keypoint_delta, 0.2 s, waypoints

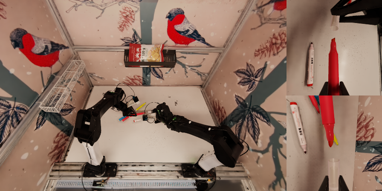R 75 729 446, -41 61 68, -6 -76 65, 14. L -54 730 426, 73 68 -11, 22 -39 -90, 14. Camera 874, 1 77 64, 100 -1 0

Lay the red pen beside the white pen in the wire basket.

R500501499500491508501512490 L501500499496506513502495487
